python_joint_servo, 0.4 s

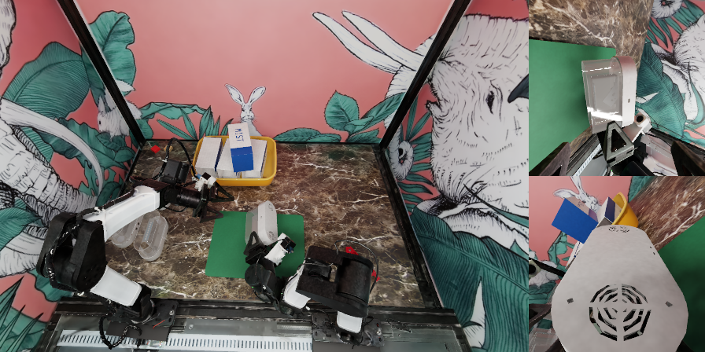R joints 73 104 22 59 58 72, 229 -31 88, 95 22 -22, -3 -63 -78, 61. L joints -13 88 56 -27 56 -42, 296 90 167, 8 -88 -47, 17 -46 87, 94. Camera -106 -73 878, 60 5 -80, 8 -100 0
right.servo_j([1.280, 1.815, 0.382, 1.033, 1.010, 1.255])
right.gripper.move(0.061)
left.servo_j([-0.219, 1.543, 0.977, -0.470, 0.977, -0.732])
left.gripper.move(0.094)

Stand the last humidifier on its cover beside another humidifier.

right.servo_j([1.259, 1.784, 0.404, 1.216, 0.989, 1.505])
right.gripper.move(0.020)
left.servo_j([-0.191, 1.535, 0.952, -0.340, 1.085, -0.755])
left.gripper.move(0.095)
